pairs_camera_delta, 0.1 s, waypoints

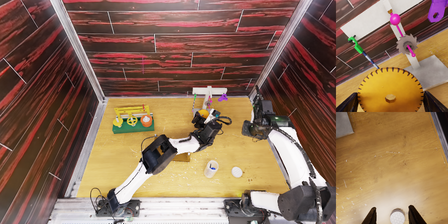R 398 100 781, 14 25 96, 95 25 -20, 40. L 205 24 932, 4 -65 76, 88 39 29, 77. Camera 885, -1 -63 -77

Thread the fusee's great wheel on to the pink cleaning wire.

R: position x=+0 y=+0 z=+0 rotation rx=+0.2 ry=-0.1 rz=+0.0 grip=+1 | L: position x=+20 y=-9 z=-15 rotation rx=+3.1 ry=+2.3 rz=-1.8 grip=-40
